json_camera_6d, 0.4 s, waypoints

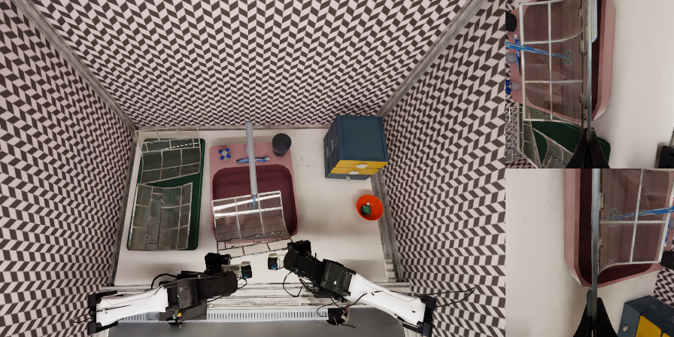R 134 272 921, -29 -17 94, -11 -97 -20, 0. L -86 301 891, 32 -20 93, 12 98 17, 1. Camera 1150, 0 -35 -94
{"right": {"position": [0.134, 0.272, 0.921], "rotation": [-0.951, 0.163, -0.261, -0.111, -0.973, -0.204], "gripper": 0.000}, "left": {"position": [-0.086, 0.301, 0.891], "rotation": [0.941, -0.052, -0.334, 0.115, 0.978, 0.172], "gripper": 0.001}}

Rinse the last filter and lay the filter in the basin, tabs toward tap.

{"right": {"position": [0.208, 0.277, 0.928], "rotation": [-0.964, 0.116, -0.240, -0.074, -0.982, -0.176], "gripper": 0.000}, "left": {"position": [-0.013, 0.290, 0.901], "rotation": [0.941, 0.016, -0.339, 0.042, 0.986, 0.163], "gripper": 0.000}}
